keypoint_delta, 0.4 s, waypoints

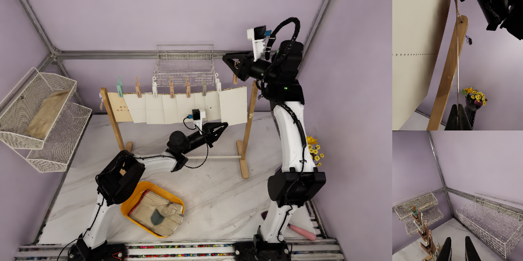R 105 351 591, -84 -3 54, 52 21 83, 16. L 112 582 504, 88 -38 30, 17 -35 -92, 0. Camera 888, 0 77 63, 100 -1 0

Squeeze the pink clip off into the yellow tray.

R500502502502501504497499496 L500500500501498496499501504
